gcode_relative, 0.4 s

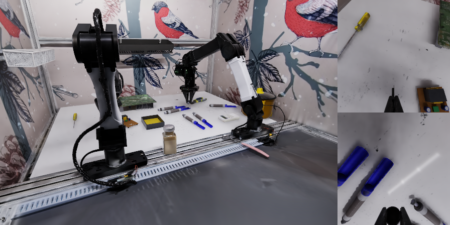R 365 -175 68, -3 1 -100, -71 -70 2, 18. L 333 299 95, 75 17 -64, 30 -95 9, 3. Camera -511 336 390, 85 -37 -37, -40 -92 0

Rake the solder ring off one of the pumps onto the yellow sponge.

T1 G91 G1 X9.8 Y-29.0 Z-3.1 A-0.1 B0.3 C-16.0 S12.2
T2 G91 G1 X0.0 Y0.0 Z0.0 A0.0 B0.0 C0.0 S0.0
